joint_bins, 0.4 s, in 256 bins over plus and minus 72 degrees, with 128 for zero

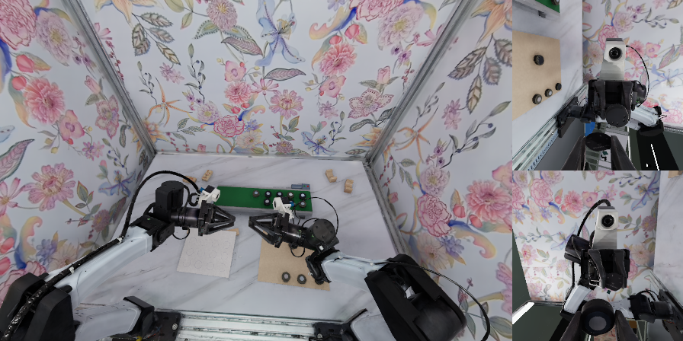R joints 31 88 26 73 -48 102, 243 -11 241, 18 97 14, -4 15 -99, 29. L joints -19 75 42 3 65 -66, 250 63 231, 7 -98 -21, 7 -20 98, 24. Camera -44 -36 809, 65 4 -76, 6 -100 -1

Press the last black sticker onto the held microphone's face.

128 128 128 128 128 128 59 128 128 128 129 127 127 55
